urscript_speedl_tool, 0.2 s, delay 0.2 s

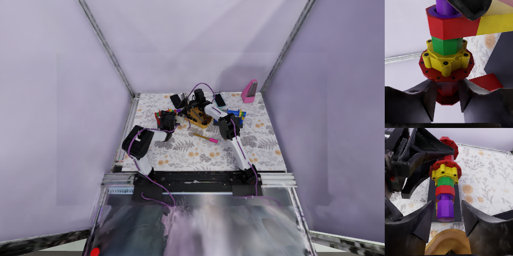R -120 831 638, -98 14 -17, -18 -8 98, 48. L -225 833 616, -17 27 95, 6 96 -26, 34. Camera 958, -2 86 51, 100 2 0

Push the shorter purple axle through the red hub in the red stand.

speedl(in_tool([-0.004, -0.003, -0.019, 0.02, 0.27, 0.00]), a=5) # right
rq_move(116) # right
speedl(in_tool([0.000, 0.000, 0.000, 0.00, 0.00, 0.00]), a=5) # left
rq_move(255) # left
